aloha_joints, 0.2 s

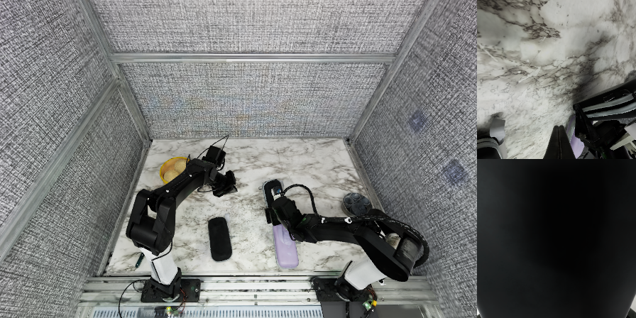R joints 45 91 34 10 23 19, 302 -96 42, 71 16 -68, 27 -96 5, 83. L joints -22 102 76 -42 27 -42, 345 81 118, 13 -55 -82, 21 -80 57, 0. Camera -123 68 887, 64 0 -77, 0 -100 0
[-0.380, 1.786, 1.326, -0.732, 0.480, -0.726, 0.00, 0.780, 1.586, 0.586, 0.174, 0.394, 0.326, 0.89]

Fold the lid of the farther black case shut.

[-0.380, 1.786, 1.326, -0.732, 0.480, -0.726, 0.00, 0.779, 1.528, 0.605, 0.192, 0.415, 0.325, 0.84]
